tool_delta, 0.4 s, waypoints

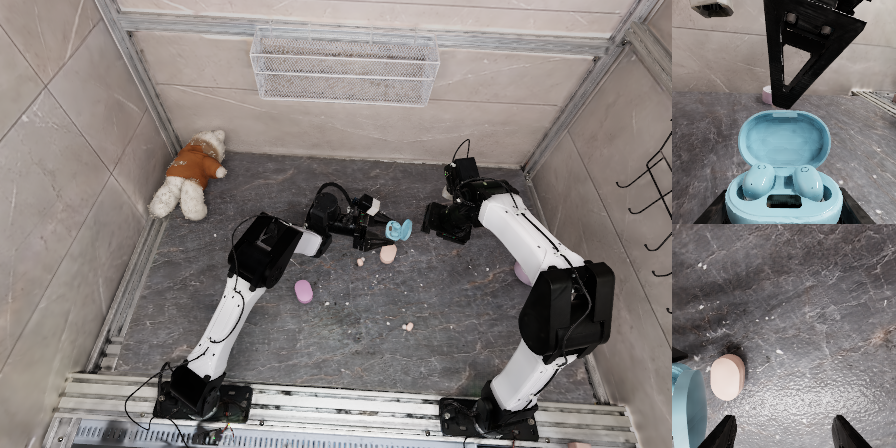R 269 739 471, -12 95 28, 96 18 -23, 59. L 163 779 491, 98 -3 -20, -20 -8 -98, 59. Camera 869, 2 83 55, 100 -3 0

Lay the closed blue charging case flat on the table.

R494497505502498500501 L503501501500500499490
